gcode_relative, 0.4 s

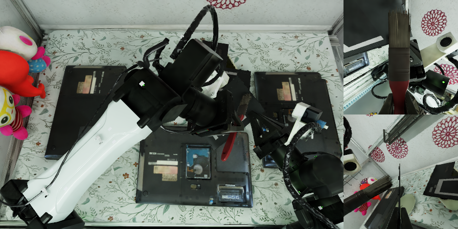R 278 -183 257, 87 49 0, 39 -68 -62, 2. L 234 -117 315, -15 -76 -63, -7 -63 77, 13. Camera 54 23 821, 39 -2 -92, -5 -100 0

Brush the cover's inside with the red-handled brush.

T1 G91 G1 X-1.1 Y1.3 Z0.6 A0.0 B0.0 C0.0 S0.0
T2 G91 G1 X19.3 Y35.1 Z-21.0 A-0.7 B-0.5 C-0.7 S0.0
